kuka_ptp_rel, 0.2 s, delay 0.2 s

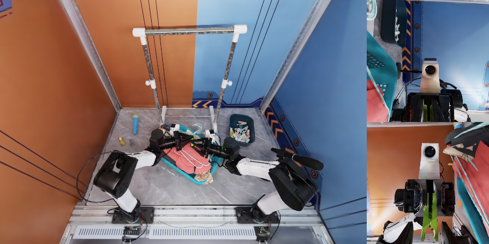R joints 34 88 34 53 -37 91, 284 9 214, 33 94 -2, -3 -2 -100, 35. L joints -25 95 40 54 50 -92, 324 18 210, 27 -96 -1, 5 0 100, 12. Camera -127 57 878, 64 0 -76, 0 -100 0

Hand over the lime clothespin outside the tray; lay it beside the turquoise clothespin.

R: PTP_REL {A1 -1.85, A2 -2.05, A3 -1.72, A4 -0.27, A5 -1.90, A6 -0.07}
R: GRIP(36.3)
L: PTP_REL {A1 2.53, A2 -0.47, A3 -0.42, A4 -0.18, A5 2.81, A6 0.02}
L: GRIP(0.0)
